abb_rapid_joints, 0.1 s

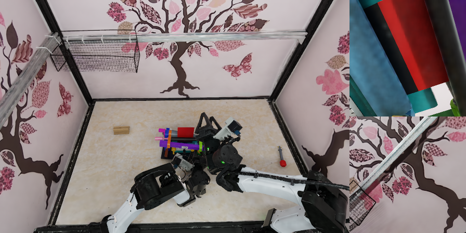R joints 53 82 44 57 50 30, 331 -69 328, 98 4 20, 17 -71 -68, 47. L joints -65 129 53 75 -64 -68, 326 -40 97, 100 -2 0, -1 -39 92, 41. Camera -126 64 894, 64 -1 -77, -3 -100 0
T_ROB_R: MoveAbsJ [53.5,82.3,43.7,56.7,49.7,30.3], vmax, fine, tool0;
T_ROB_R: g_MoveTo 47.0;
T_ROB_L: MoveAbsJ [-65.4,128.5,52.7,74.8,-63.7,-68.3], vmax, fine, tool0;
T_ROB_L: g_MoveTo 40.9;

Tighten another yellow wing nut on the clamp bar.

T_ROB_R: g_MoveTo 46.5;
T_ROB_L: MoveAbsJ [-64.7,130.1,54.2,73.4,-62.5,-68.5], vmax, fine, tool0;
T_ROB_L: g_MoveTo 41.3;
